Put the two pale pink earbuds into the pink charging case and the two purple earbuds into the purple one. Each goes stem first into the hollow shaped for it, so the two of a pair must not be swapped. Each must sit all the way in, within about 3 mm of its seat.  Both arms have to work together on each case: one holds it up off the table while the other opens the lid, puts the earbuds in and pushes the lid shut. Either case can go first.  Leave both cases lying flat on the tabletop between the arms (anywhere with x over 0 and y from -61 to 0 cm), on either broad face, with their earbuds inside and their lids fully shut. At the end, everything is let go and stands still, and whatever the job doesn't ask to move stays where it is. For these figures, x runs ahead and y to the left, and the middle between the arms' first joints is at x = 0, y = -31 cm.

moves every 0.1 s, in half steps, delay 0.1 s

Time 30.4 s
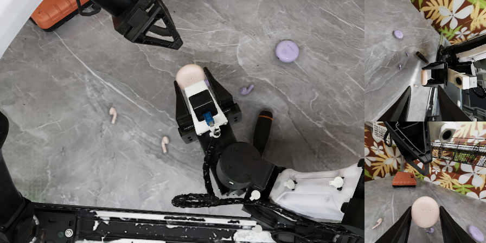C573 R507655321466500594593483534049 L501642329571563469520439424050

R500504494 L506524476488504499500
R502502494 L502520478490502499500
R502504494 L501516482492502499500
R502506494 L503510482494500498500
R502508496 L503510480494500498500
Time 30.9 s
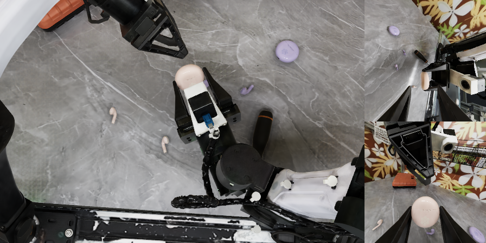C573 R507655321466498594593483534049 L503646327570562465519436425050

R504508498 L500510478494500498500
R502504500 L501502480494500498500
R502502500 L497494482
L497490482
L495490482
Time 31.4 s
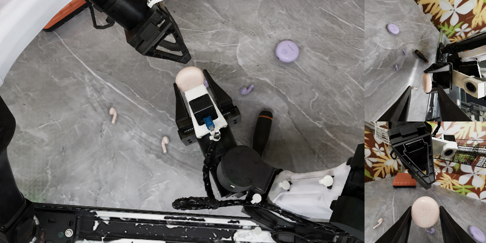C573 R507656320465498594593483534049 L504649326570562464519436426050

L495490480
L493490480
L493490480494500498500
L495488484
L497492488
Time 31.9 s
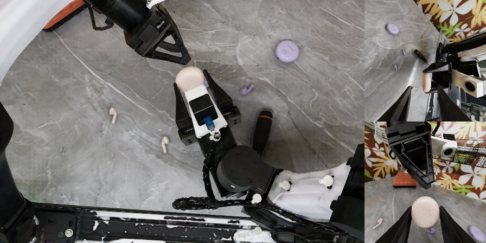C573 R507656320465498594593483534049 L503649325571561464518436426050

L497496492
L498502494
L498502496
hold
hold
